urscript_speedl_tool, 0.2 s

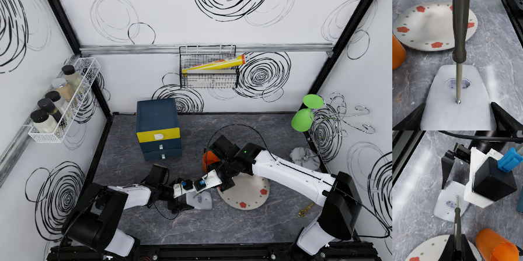R 55 720 334, -46 89 -3, -46 -22 86, 9. L -20 831 329, 82 57 7, 9 -2 -100, 81. Camera 886, 1 77 64, 100 -1 0

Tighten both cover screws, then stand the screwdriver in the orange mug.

speedl(in_tool([-0.007, 0.002, -0.003, -0.03, 0.00, -0.38]), a=5) # right
rq_move(255) # right
speedl(in_tool([0.000, 0.000, 0.000, 0.00, 0.00, 0.00]), a=5) # left
rq_move(51) # left
